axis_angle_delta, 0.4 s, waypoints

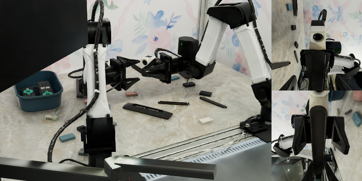R 314 -10 131, -3 100 0, 0 0 -100, 17. L 347 12 129, 4 -100 0, 1 0 100, 60. Camera -829 658 639, 80 -44 -40, -48 -88 1

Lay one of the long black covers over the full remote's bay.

right position: 0.0 -0.1 0.0; rotation: -0.55 -0.78 0.29 0.6; gripper: 1.0
left position: -0.1 0.0 0.1; rotation: 0.80 -0.59 0.13 0.3; gripper: 2.0
